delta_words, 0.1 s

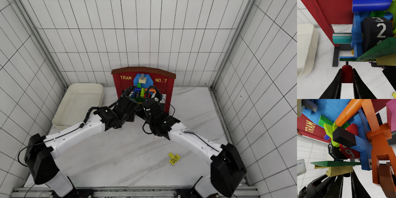R -38 653 484, -42 50 75, 70 71 -8, 14. L -113 678 484, 6 70 72, 100 1 -9, 23. Camera 880, 0 76 64, 100 0 0

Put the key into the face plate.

R right 0 tipaway 0 close 14 L right 1 up 3 away 5 tipaway 1 close 23
